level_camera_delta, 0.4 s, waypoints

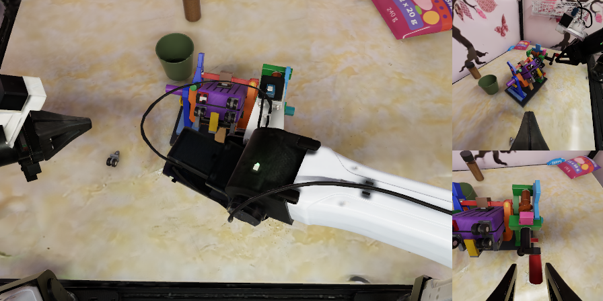R 60 528 249, 20 70 69, 97 -7 -21, 39. L -216 479 254, 85 30 44, 46 0 -89, 0. Camera 712, -1 91 41, 100 1 0

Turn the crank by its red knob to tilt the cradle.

R503493501500500509490 L500500500500500500500
